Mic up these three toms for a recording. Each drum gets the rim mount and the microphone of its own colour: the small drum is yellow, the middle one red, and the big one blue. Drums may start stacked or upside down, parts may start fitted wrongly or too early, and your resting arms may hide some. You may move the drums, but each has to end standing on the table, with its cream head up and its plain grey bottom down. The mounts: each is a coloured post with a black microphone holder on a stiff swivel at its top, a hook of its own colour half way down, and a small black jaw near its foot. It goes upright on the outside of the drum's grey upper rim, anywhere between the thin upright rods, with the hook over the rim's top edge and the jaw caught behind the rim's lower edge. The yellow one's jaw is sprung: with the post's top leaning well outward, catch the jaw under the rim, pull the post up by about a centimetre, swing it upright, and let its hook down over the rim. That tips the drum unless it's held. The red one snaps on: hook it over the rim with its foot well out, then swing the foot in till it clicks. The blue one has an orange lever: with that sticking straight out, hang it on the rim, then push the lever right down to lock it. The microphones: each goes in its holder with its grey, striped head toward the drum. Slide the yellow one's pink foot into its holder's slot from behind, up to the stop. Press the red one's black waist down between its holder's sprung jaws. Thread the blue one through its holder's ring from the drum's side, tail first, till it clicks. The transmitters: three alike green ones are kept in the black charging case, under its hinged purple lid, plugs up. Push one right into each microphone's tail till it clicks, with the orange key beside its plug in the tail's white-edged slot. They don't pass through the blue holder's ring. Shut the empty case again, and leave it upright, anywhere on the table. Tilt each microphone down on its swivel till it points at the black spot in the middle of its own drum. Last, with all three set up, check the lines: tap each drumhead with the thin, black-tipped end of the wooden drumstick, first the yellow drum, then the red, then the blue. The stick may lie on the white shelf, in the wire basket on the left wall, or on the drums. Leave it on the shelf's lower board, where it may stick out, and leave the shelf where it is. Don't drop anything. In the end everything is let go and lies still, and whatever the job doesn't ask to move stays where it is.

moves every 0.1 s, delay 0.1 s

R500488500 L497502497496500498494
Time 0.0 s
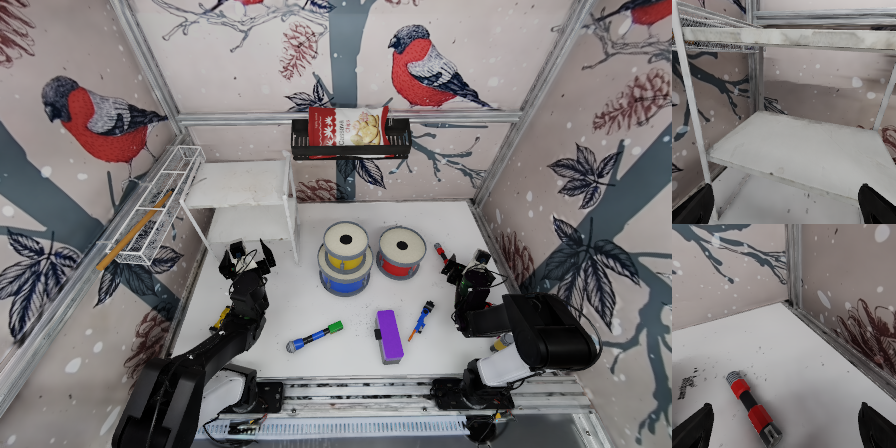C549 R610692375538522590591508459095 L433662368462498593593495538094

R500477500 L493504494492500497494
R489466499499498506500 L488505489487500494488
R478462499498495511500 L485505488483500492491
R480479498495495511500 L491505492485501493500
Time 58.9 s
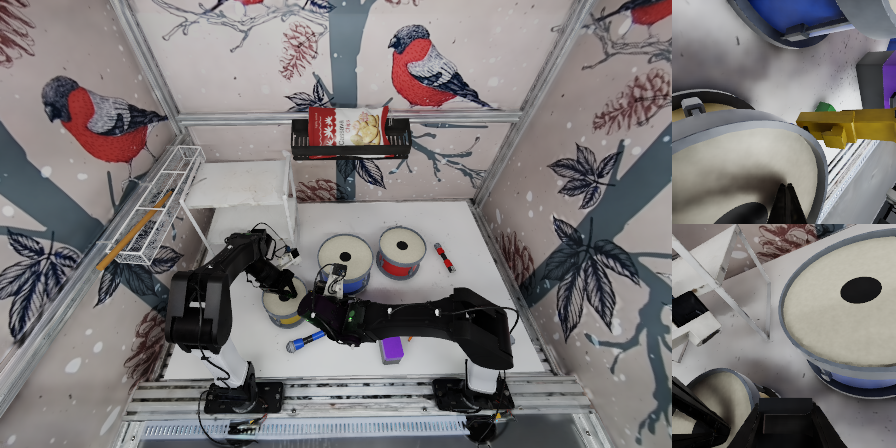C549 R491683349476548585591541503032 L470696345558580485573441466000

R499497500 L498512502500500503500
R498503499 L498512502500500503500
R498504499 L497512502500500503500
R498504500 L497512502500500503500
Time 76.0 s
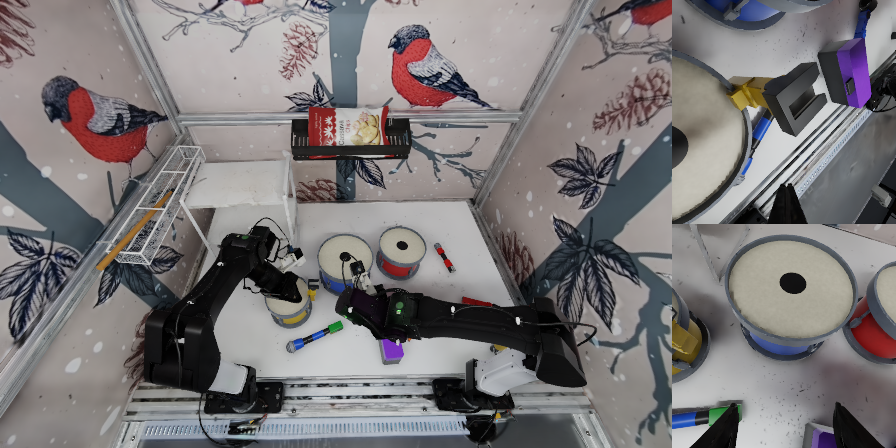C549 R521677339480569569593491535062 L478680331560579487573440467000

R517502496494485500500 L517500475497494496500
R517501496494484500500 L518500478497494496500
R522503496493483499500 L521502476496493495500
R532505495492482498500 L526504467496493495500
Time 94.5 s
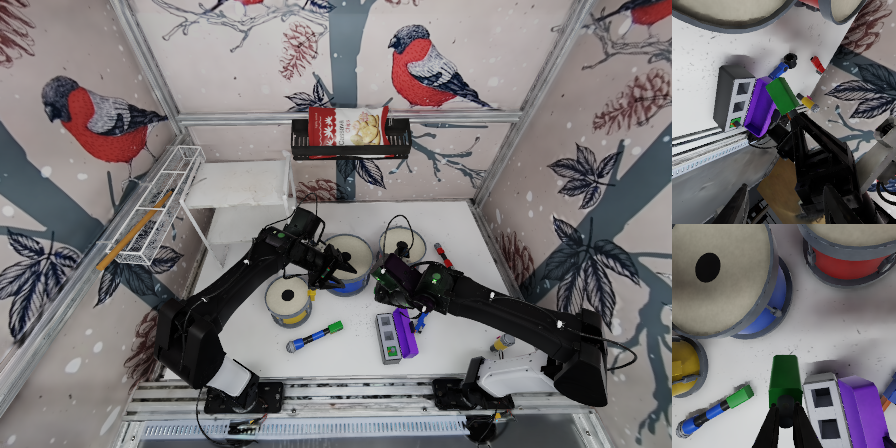C549 R535676341482584551595528488011 L511662345579561490558432545048

R496483516517512510490 L514495524485501495500
R496482515516512510490 L514496520486501495500
R497484515514510509490 L512497516487500495500
R497485514515510509490 L511498511488500496500
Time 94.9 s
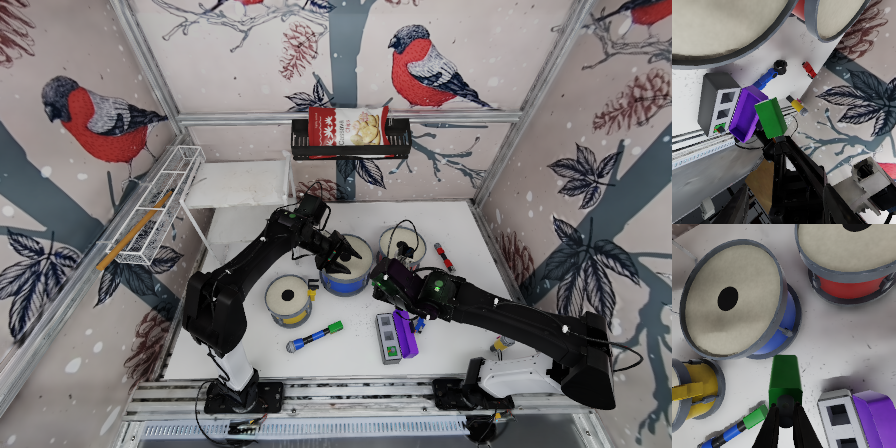C549 R534673343481576562592536485011 L515663354580558486556434551048

R497485513514510508490 L512499506489500496500
R497485512514510508490 L512500503490500497500
R498485512513509508490 L512501501491500497500
R499487511512508508490 L512500503493500496500
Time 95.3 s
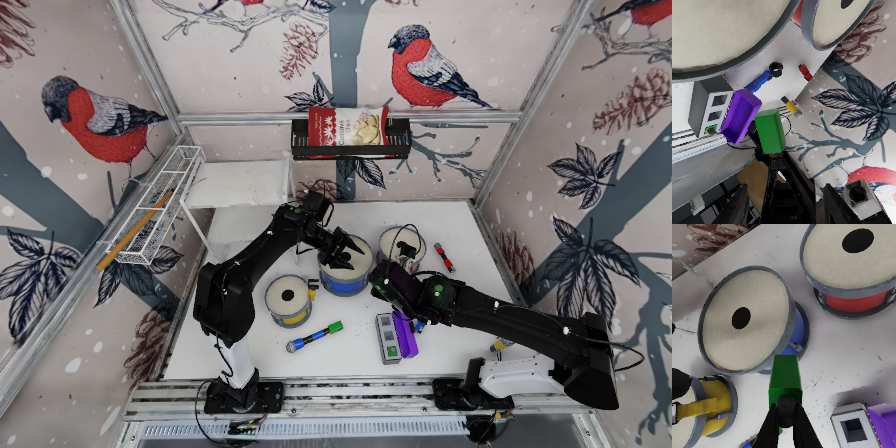C549 R532671346481569570589541483011 L517664357581557485554437555048

R500489509510507507490 L511498502494501496500
R499487508510507507490 L510497500495502496500
R498486509511508507490 L508496499495502497500
R498486509511508507490 L507496498495502497500
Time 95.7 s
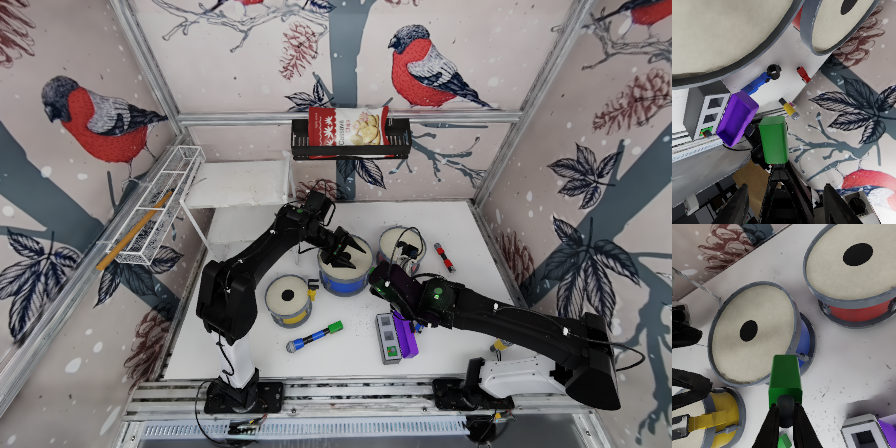C549 R532669347482564575587546482011 L518664358581556485554437557048

R500489507509507506490 L506496497495502497500
R501492506507505505490 L506497496495502497500
R501495505506504504490 L504499496495502498500
R501495504505504504490 L503499496496501498500
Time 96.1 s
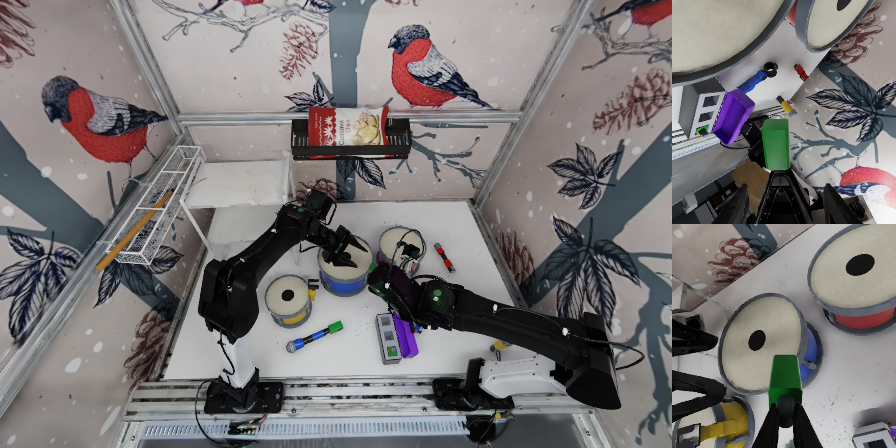C549 R531667348482561578585549482012 L519664358582554483553437557048

R501494503505503503490 L501499497
R501494503505503503490 L500499498
R501495502504503503490
R501496502502502502490
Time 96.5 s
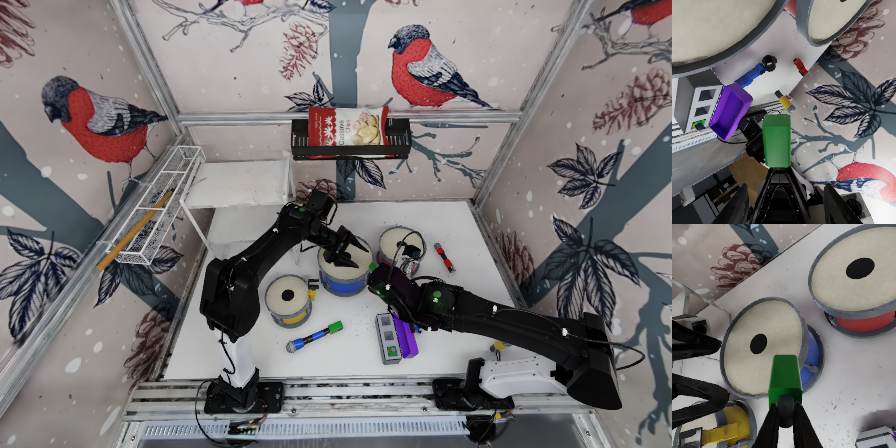C549 R532667349483558580584550482012 L520663358583552482552438558048

R500498501
hold
hold
hold
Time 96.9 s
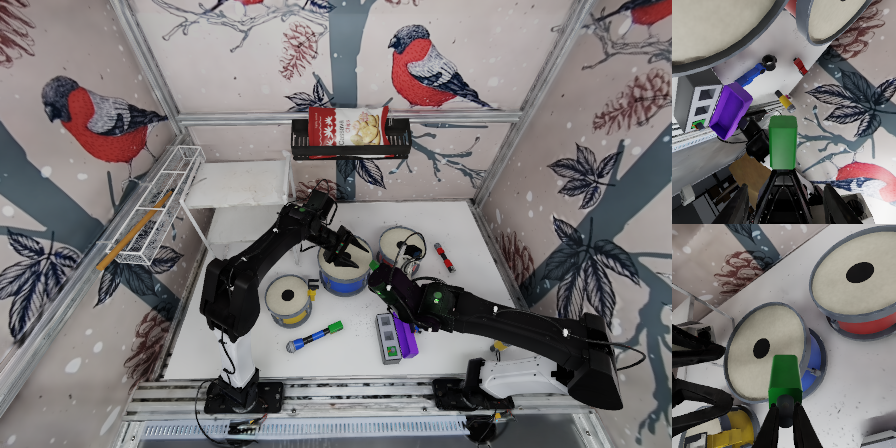C549 R532666349483557581583552481012 L520663358583552482552438558048

hold
L506506498
L513512497500501500500
L519516497
L520517499501500499500
L517517503
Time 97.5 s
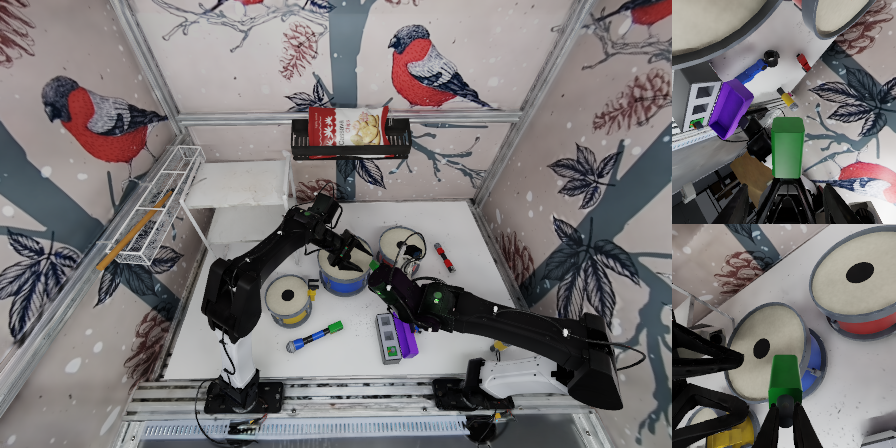C549 R532666349483557581583552481012 L524666355583552479553438558048

L514517506
L512514507501499500500
L510512507
L509512506
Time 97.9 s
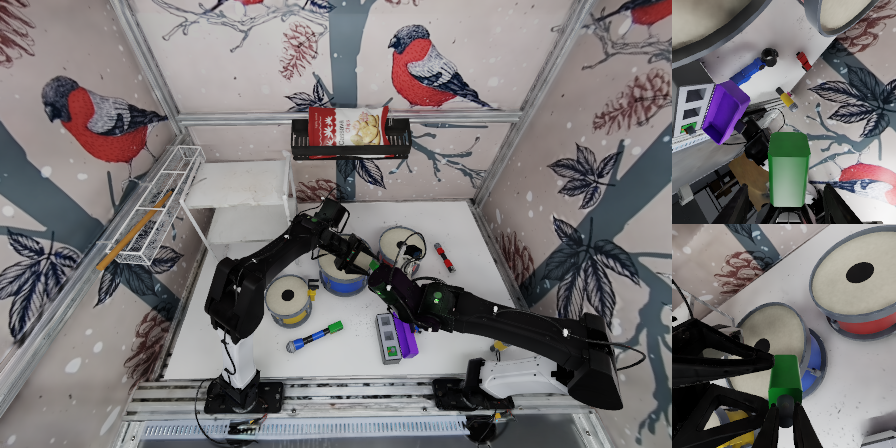C549 R532666349483557581583552481012 L528669354583551478553438559048

L509511505
L509511504
L508512504
L505512505
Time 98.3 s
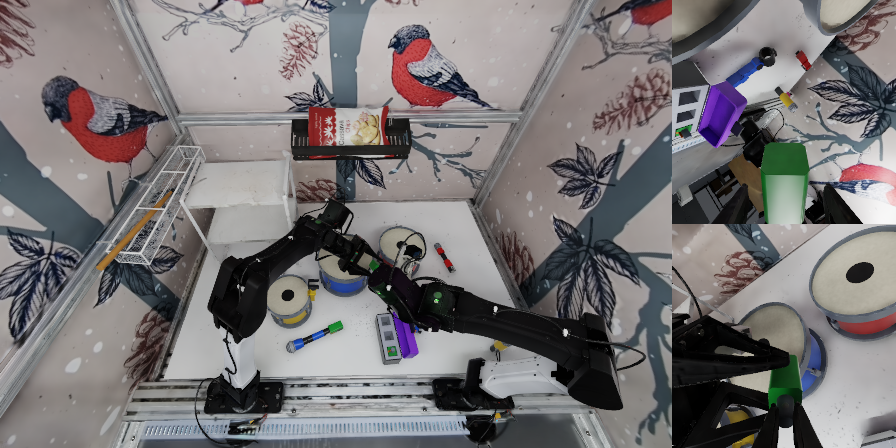C549 R532666349483557581583552481012 L531669354584550478552438558048

L503511507502498501500
L501511507502498501460
L501511507502498502460
L500509506502498502472
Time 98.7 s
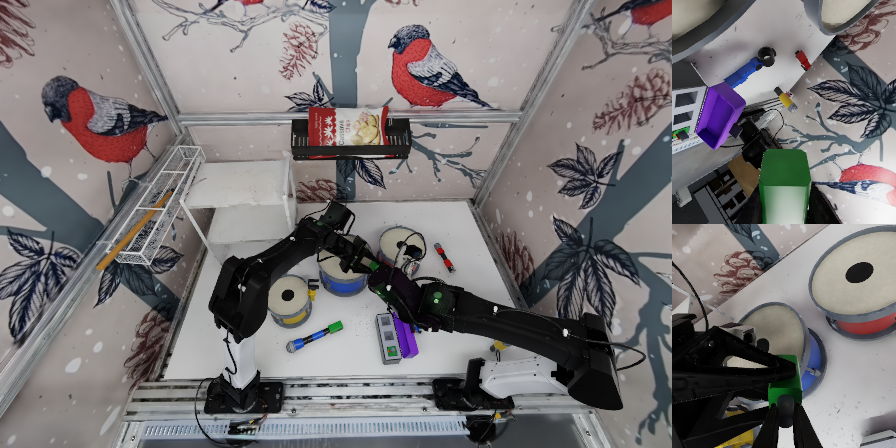C549 R532666349483557581583552481012 L531670354584550478552438559023

L500509507502498502478
L500508507502498502478
L500508507502498502478
L500508506502498502490
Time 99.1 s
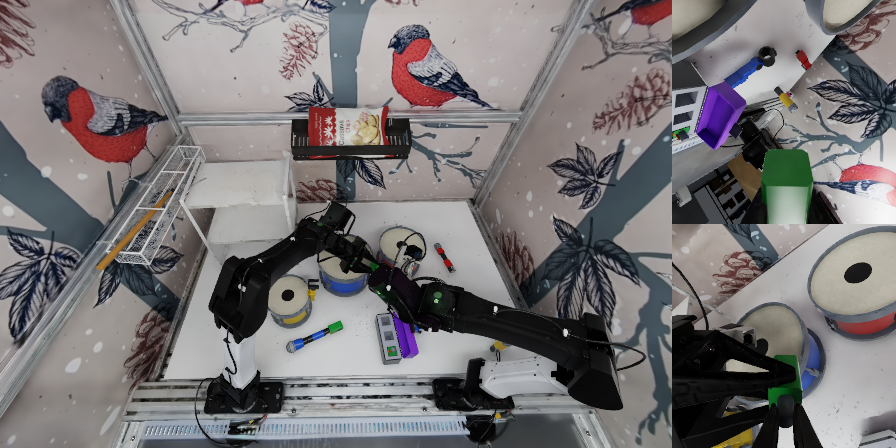C549 R532666349484557580584551481012 L532670354584549477552438558023

L500507506502498502490
R498498500 L500506505502498502490
R498498501 L499506505502498502490
R497498501 L499505505502499502490
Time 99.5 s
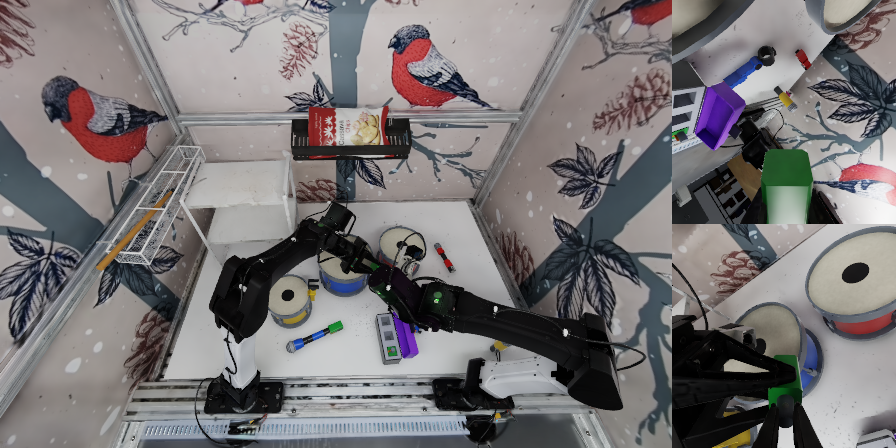C549 R533667349484558580584551480012 L532671353584549477552438559023

R497498501 L499505504502499502490
R497498500 L499505504502499502490
R497498500 L499505504502499502490
R497498501501499502524 L499505504502499502490
R497498500501499502524 L499505504502499502490
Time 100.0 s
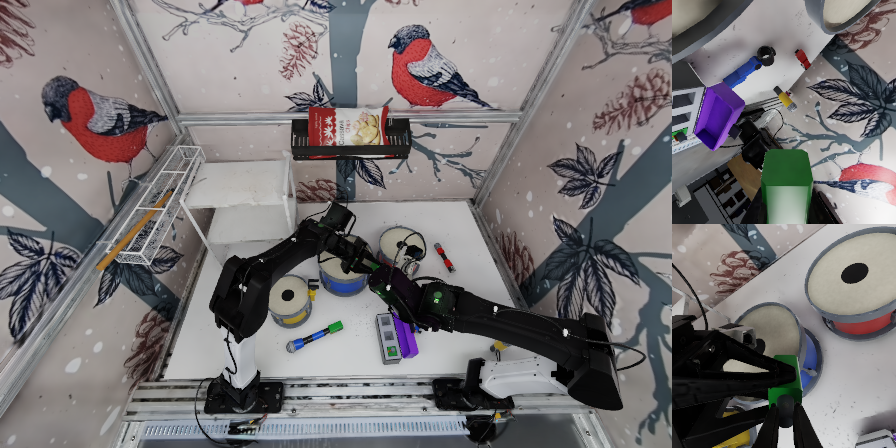C549 R533667349484558580584550480016 L532671354584549478552437558023

R497498500501500502518 L499504503
R502500500 L499494495
R506502500 L500486492499503496490
R506502501 L500486492499503496490
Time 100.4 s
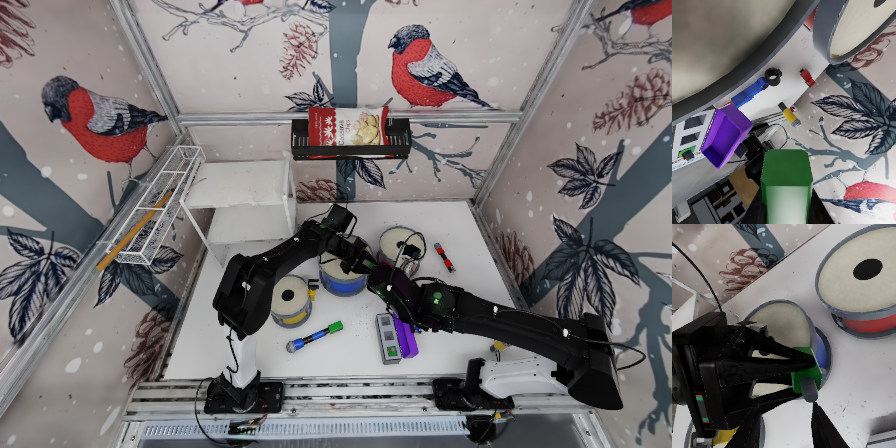C549 R530665349481556580583553483033 L532676357582554482553439558023

R506502501 L500486492499503496490
R506502501 L500486492499502496490
R507496492 L500487494499502497490
R509490484 L500489495
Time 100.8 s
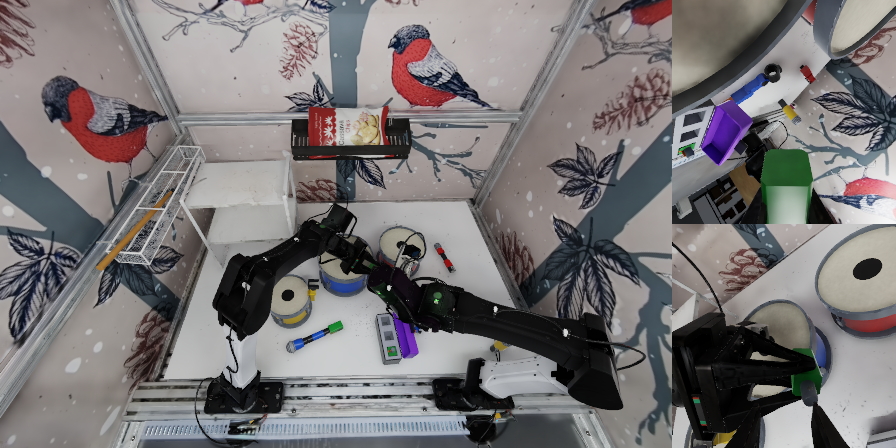C549 R531666349481556580583553482033 L532675356583553480553439558023

R518487475496501498500 L500492497
R528486472493501499500 L500495499
R531489477493501498500 L500497501
R536502480489500497506 L501498501
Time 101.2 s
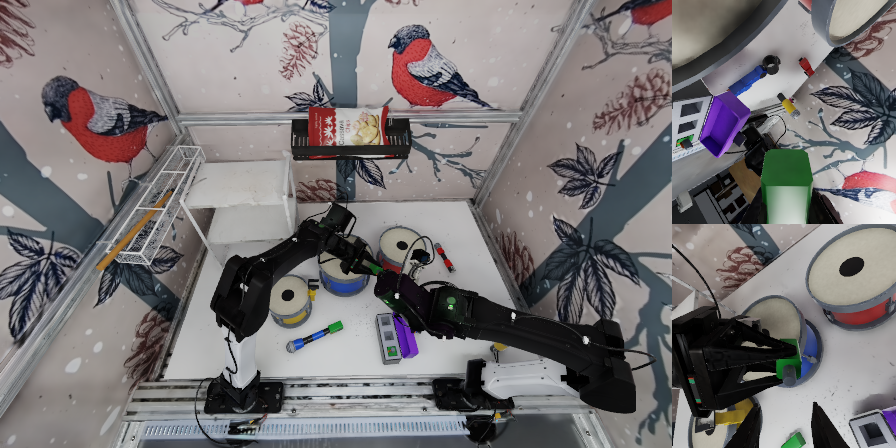C549 R537661341481559579582553480033 L532673354583551479553438558023

R537513483484499495506 L501498502
R540520484481498495500 L501498502
R542524484480497495506 L501498502
R541526481479495495506 L501498502
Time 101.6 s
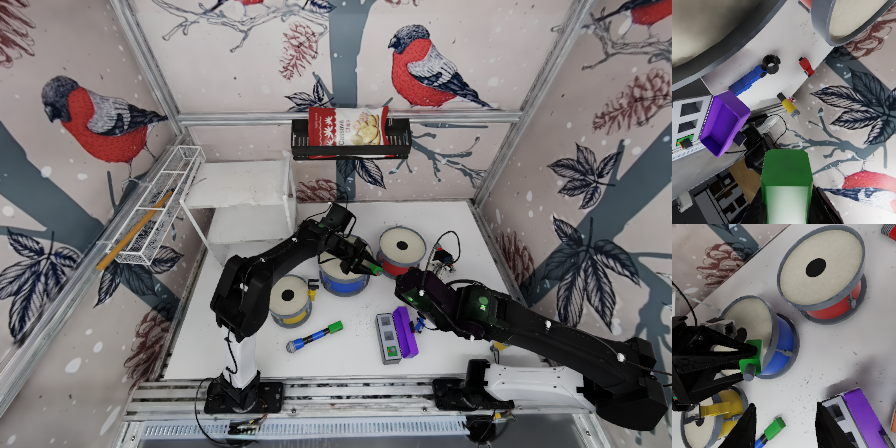C549 R549661338483568572582551472041 L532673354583551479553438558023

R539529480478493494500 L501499502
R538531479477491493506
R537531478477490494505
R534530477477489495500
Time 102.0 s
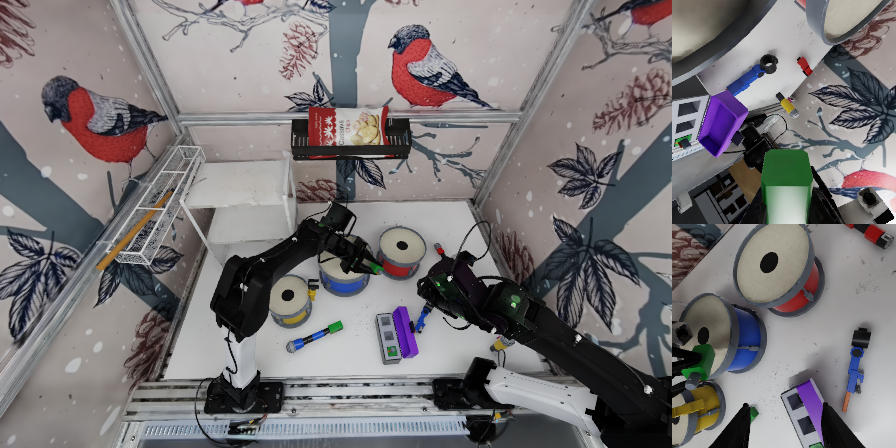C549 R565666336486579559582543463049 L532672355583551479553438558023

R533528476477488496505
R531527476477488497505
R530526476477487498500
R529525475477486499506
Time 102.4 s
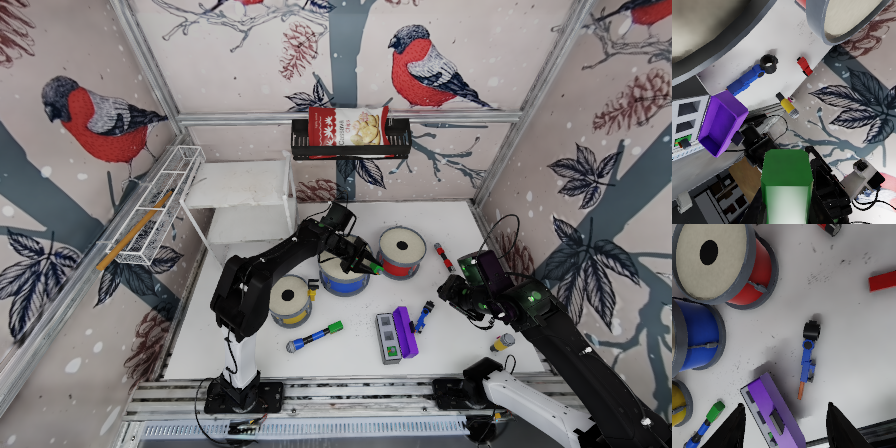C549 R579671332489589544583533455053 L532672355583551479553438558023

R528524476477486501506
R527522477478486502500
R526520479478485503500
R526517480480486503500
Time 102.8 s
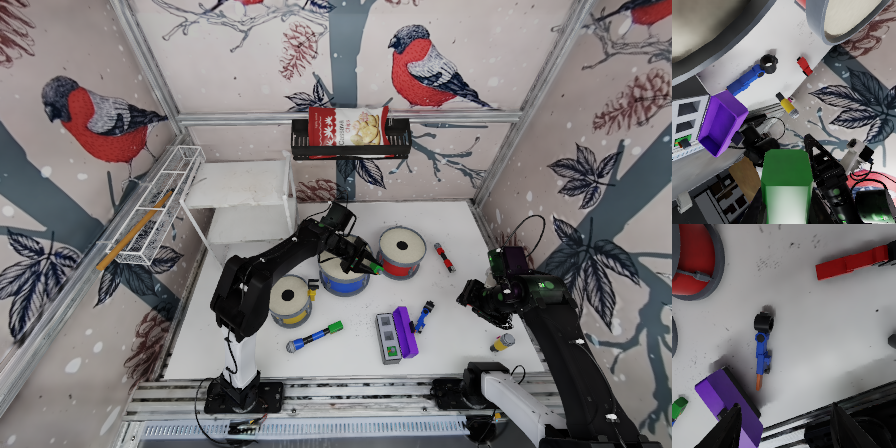C549 R593678327492596525584520450058 L532672355583551479553438558023

R526514481481486504500
R528512483482487504500
R530511483483488504500
R531511484483490503500
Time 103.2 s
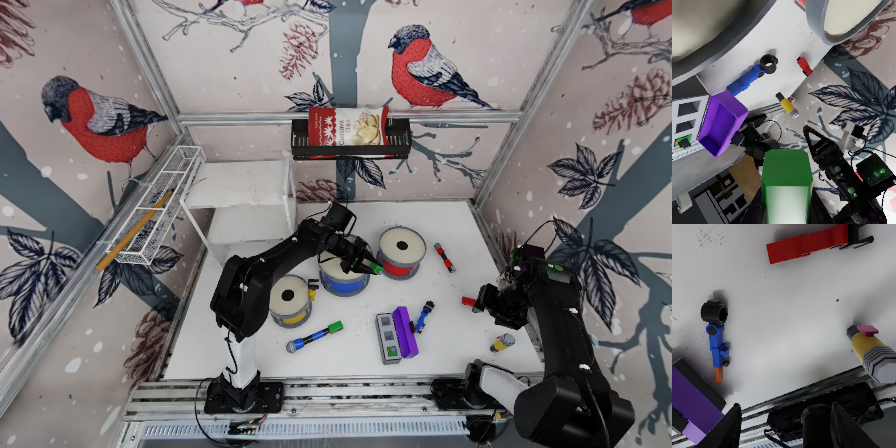C549 R605683324491599506587511452058 L532672355583551479553438558023

R530512483483491503500
R527511484484491503500
R523509485485492503500
R518507486487494503500
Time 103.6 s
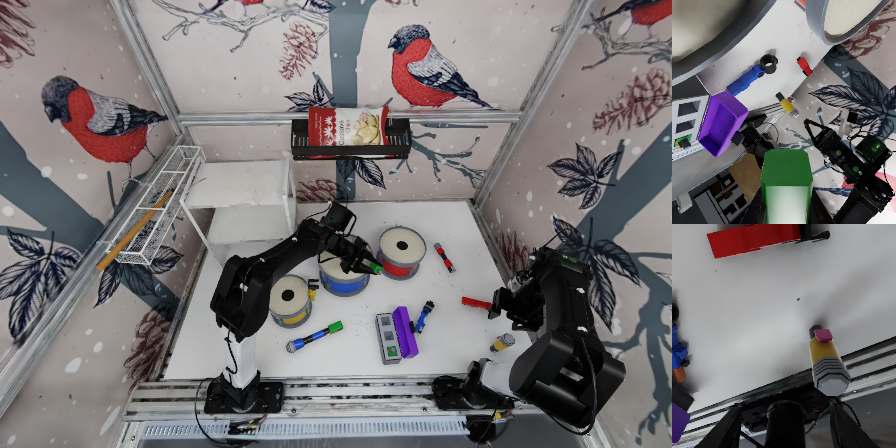C549 R616687321492599491589503454058 L532672355583551479553438558023

R513505488489495504500
R508506489491496504500
R504507490493497504500
R502507491494497504500
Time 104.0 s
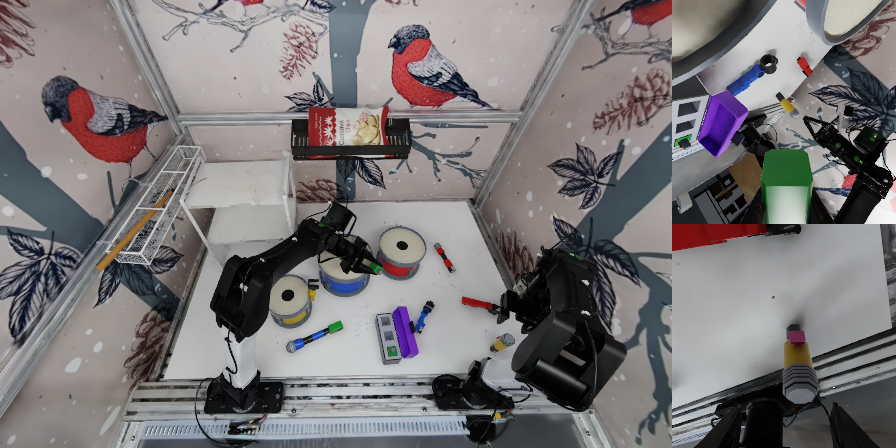C549 R621689319493598484590499457058 L532672355583551479553438558023

R501508491494498505500
R500510491493499505500
R499511490493499506500
R498511490493499506500
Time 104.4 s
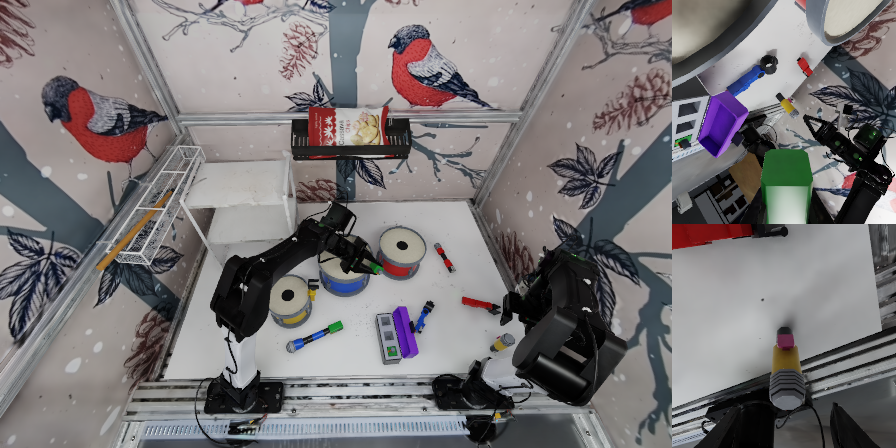C549 R624690319495598483591498458058 L532672355583551479553438558023

R495510489494499506500
R493508490494499506500
R492506491495499506500
R492505491495500506500
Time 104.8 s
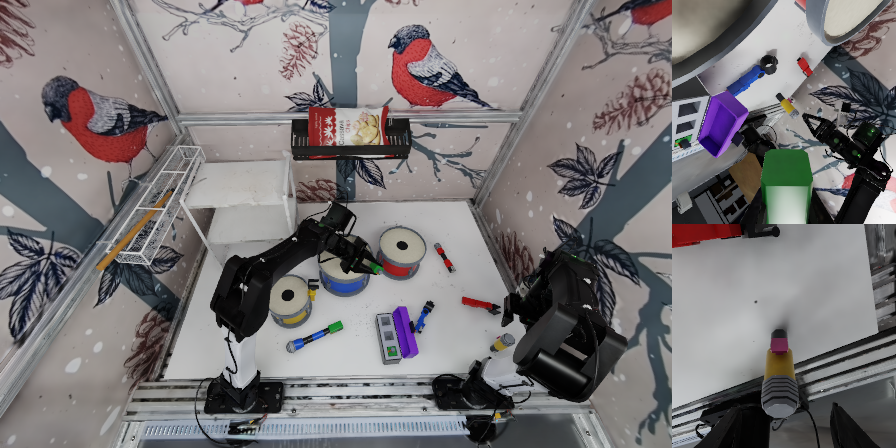C549 R625692318495598481591497458058 L532672355583551479553438558023

R491505491495500507500
R491505491495500507500
R491504492495500506500
R492502493496500505500
R494500495497500504500
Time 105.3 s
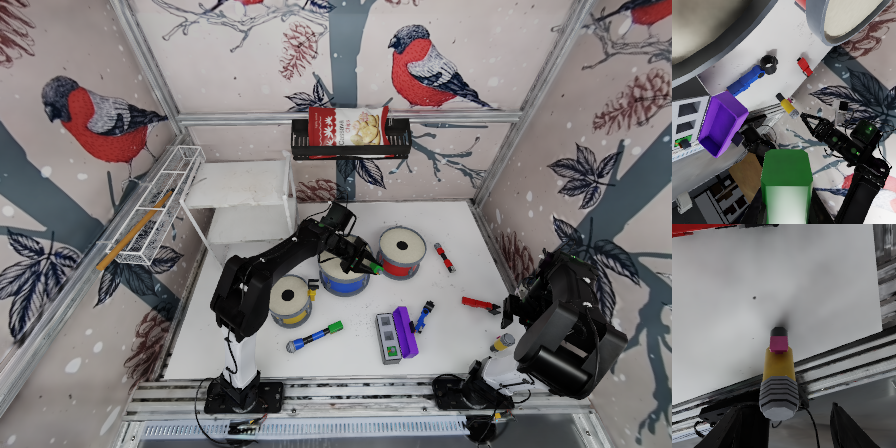C549 R624693317492597478591498458058 L532672355583551479553438558023

R495500497499500503500
R497500498
hold
hold
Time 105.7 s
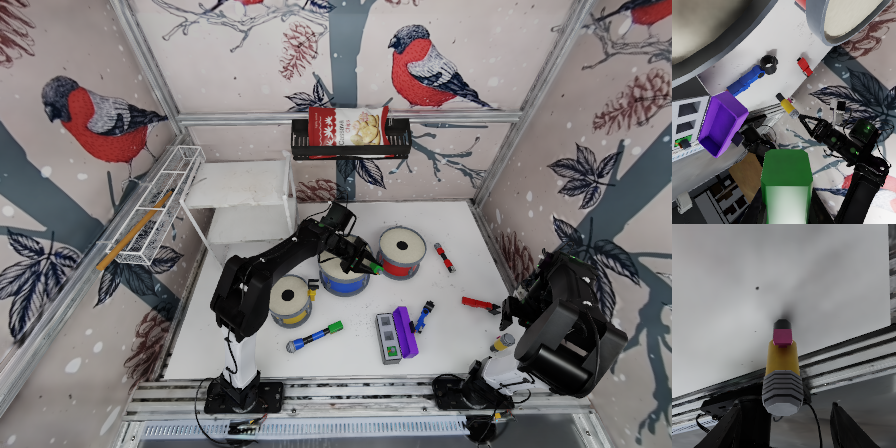C549 R623693316490597477591499458058 L532672355583551479553438558023

hold
hold
R499509499
R499519497
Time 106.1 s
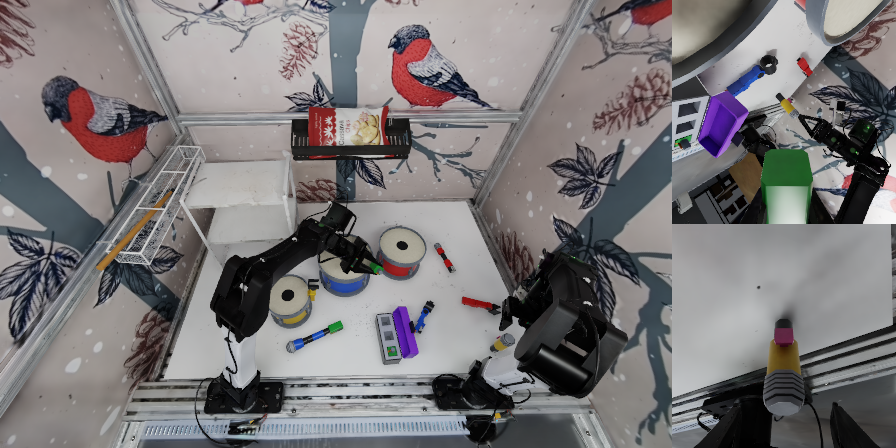C549 R623693316489597477591500458058 L532672355583551479553438558023

R499527497
R503530500502500497500
R505528504504500496500
R507527505504500495500
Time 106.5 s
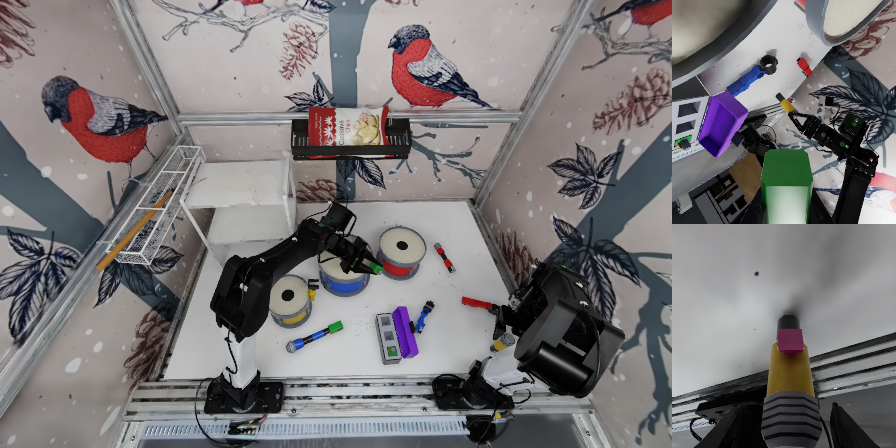C549 R620702312486595473591501458058 L532672355583551479553438558023

R508522506504500495500
R508519506504500496500
R509512507503500496500
R508508507503500496500
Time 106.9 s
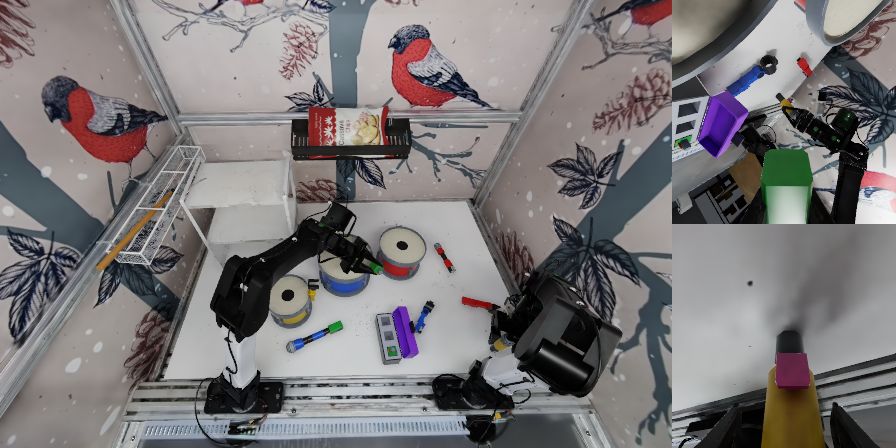C549 R620708311487596474591501458058 L532672355583551479553438558023

R507504506503499497460
R506503505502499497460
R505502504501499497460
R505502504501500498472
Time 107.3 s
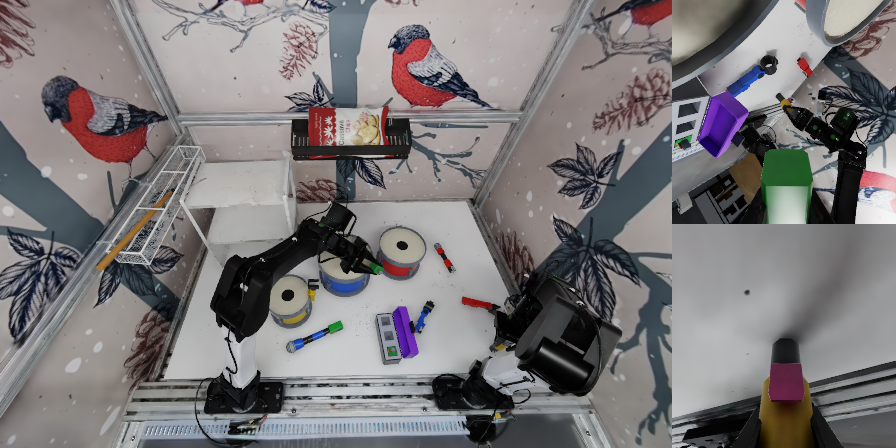C549 R620708312488596475591501458029 L532672355583551479553438558023

R505502504501500498472
R505502504502500498472
R505496504
R505490504
R504483504
R504477504
R502479501
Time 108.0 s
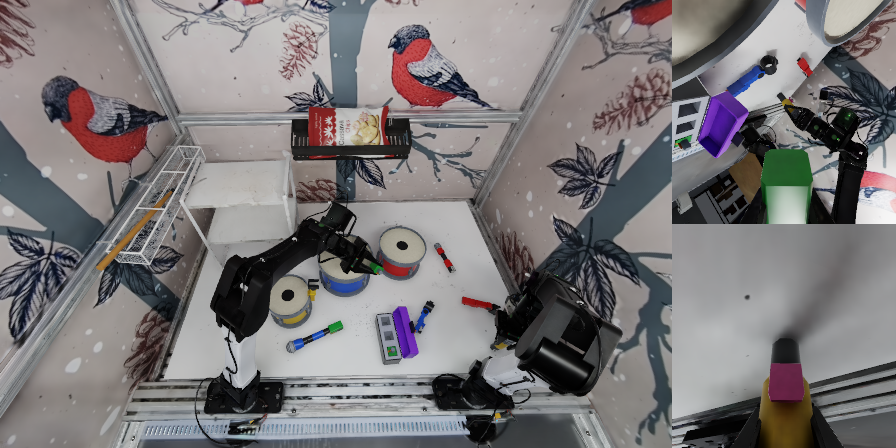C549 R622707314490597478591500458029 L532672355583551479553438558023

R498484497
R496488494
R496490494
R497490495
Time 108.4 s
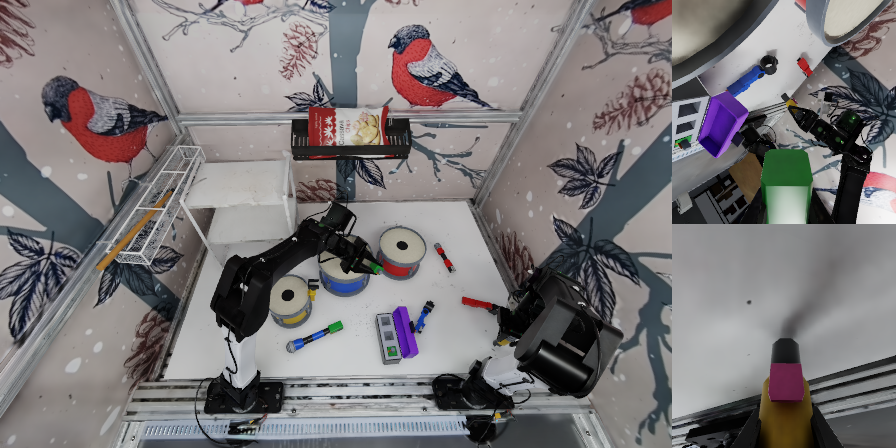C549 R622705314490597478591500458029 L532672355583551479553438558023

R497490496
R498491496
R499494497
R499497498
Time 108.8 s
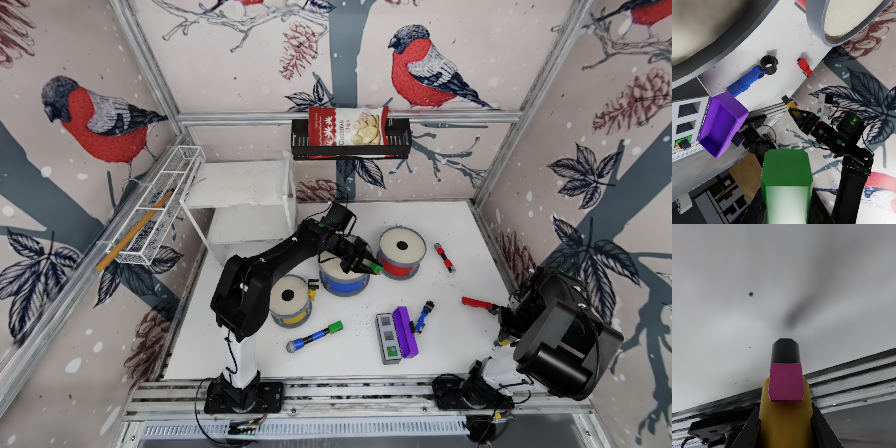C549 R622703313490597478591500458029 L532672355583551479553438558023

hold
hold
hold
hold
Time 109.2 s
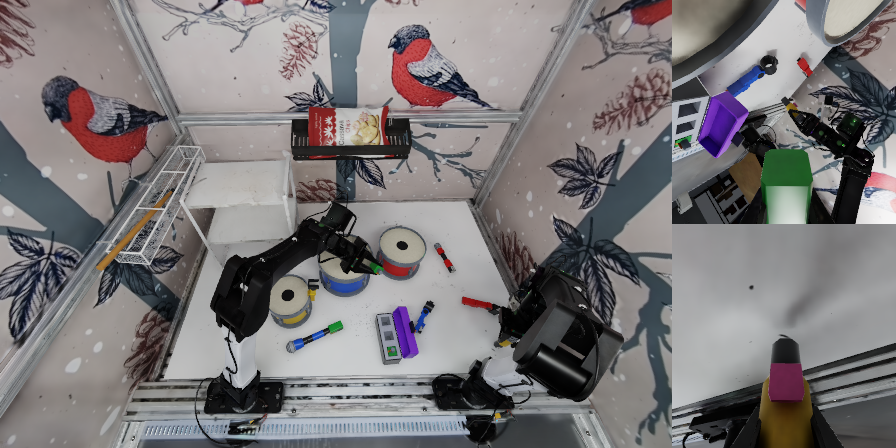C549 R621702313489597477591500458029 L532672355583551479553438558023

R495492502502500500490 L501501500501500502490
R489482504505500502490 L503503501502499505490
R476476506510502504490 L506505502504499509490
R464475508514502507490 L507508501505499512490
R461482507512502509490 L506510498504499512490
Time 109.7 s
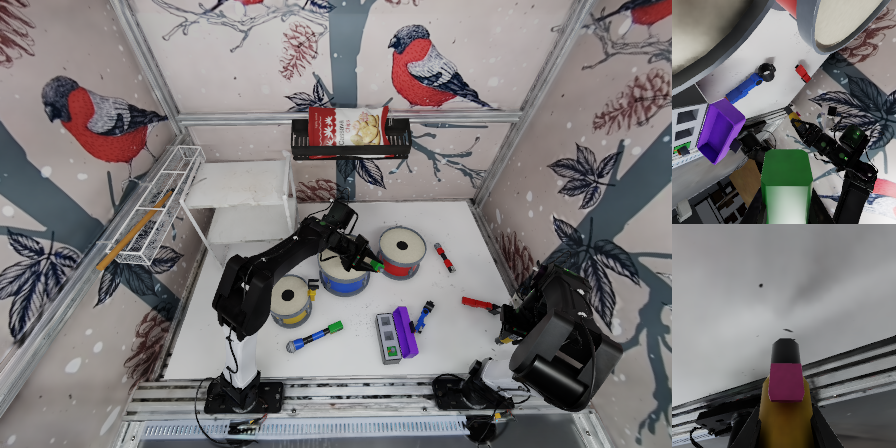C549 R618696314490598486591503459029 L534672357581556483555437555023

R457484508513503511490 L504512497504499514490
R455486509513504513490 L503514497504498516490
R458488509513504512490 L503512498504498515490
R455487509514505513490 L503509493503499513490
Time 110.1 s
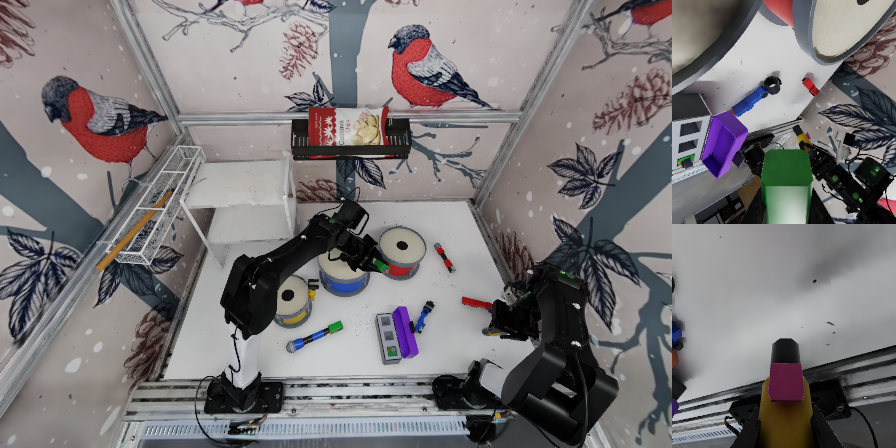C549 R607690316484599501591515461029 L537674357574566487562441552023

R453488509514505514490 L502507489502498512490
R456490509513505513490 L501505489502498510490
R456488510514505514490 L499505491500498508490
R456487512515506514490 L497503495499498505490
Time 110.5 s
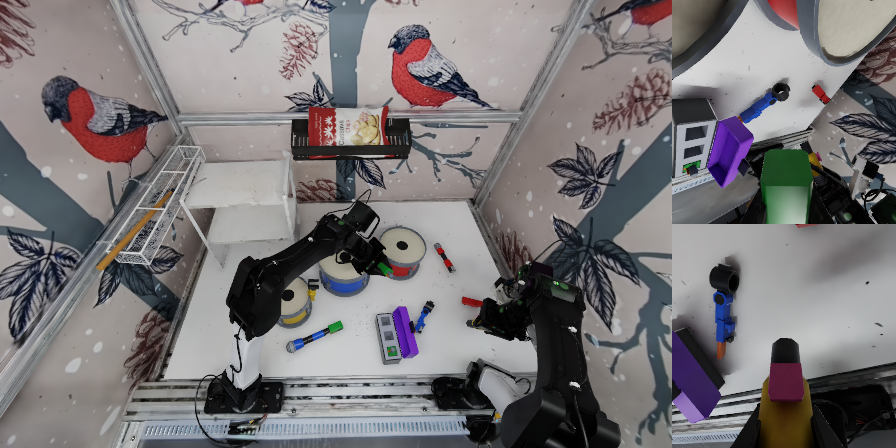C549 R595685318477596515589527463029 L539675354568572489567445549023

R459489513514506513490 L496501499499498503490
R459487515515506514490 L496500499499498503490
R459485519516507514490 L496500499499498502490
R463486521515507513490 L496500498498498502490
